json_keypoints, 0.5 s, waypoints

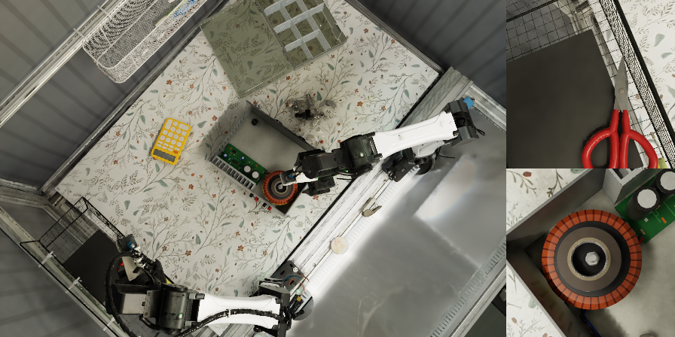R 182 27 191, 24 43 -87, 88 -48 0, 74. L 310 496 376, 64 18 -75, -25 -87 -42, 26. Camera 155 241 1468, 11 -10 -99, -70 -72 0
{"right": {"points": [153.6, -24.7, 295.5, 141.0, 49.4, 190.8, 222.9, 4.2, 190.8]}, "left": {"points": [233.5, 475.1, 466.2, 304.7, 475.9, 366.8, 316.1, 516.4, 386.1]}}

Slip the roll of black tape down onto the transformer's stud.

{"right": {"points": [152.5, -27.6, 295.6, 139.2, 45.8, 190.5, 221.6, 0.1, 190.4]}, "left": {"points": [233.1, 474.7, 467.1, 303.9, 475.8, 367.5, 315.4, 516.2, 386.8]}}
